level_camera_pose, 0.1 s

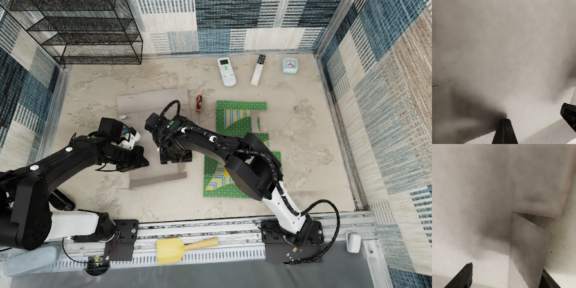R -142 787 254, -17 98 -5, 97 18 16, 59. L -251 791 240, 44 90 7, 88 -44 14, 0. Camera 807, 1 93 37, 100 -1 0
R464697313483598495597518516059 L437698310544590507588456514000

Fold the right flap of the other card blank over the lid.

R462694314478597493596523515058 L434703305537593499591464518000
